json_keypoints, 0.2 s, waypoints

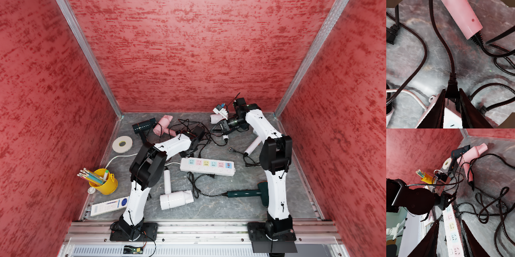R 450 -67 186, -6 87 -49, 70 -31 -64, 39. L 399 89 43, 34 19 -92, 52 -86 1, 27. Camera -90 44 877, 62 0 -78, 0 -100 0
{"right": {"points": [457.3, -171.1, 244.7, 429.7, -57.6, 204.8, 470.9, -75.8, 167.4]}, "left": {"points": [358.4, 66.2, 153.0, 411.5, 69.2, 43.0, 387.3, 109.0, 42.3]}}

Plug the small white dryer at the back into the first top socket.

{"right": {"points": [457.3, -171.2, 244.6, 429.7, -57.7, 204.6, 471.0, -76.0, 167.1]}, "left": {"points": [345.6, 71.5, 171.2, 402.4, 69.8, 65.1, 395.5, 88.5, 63.0]}}
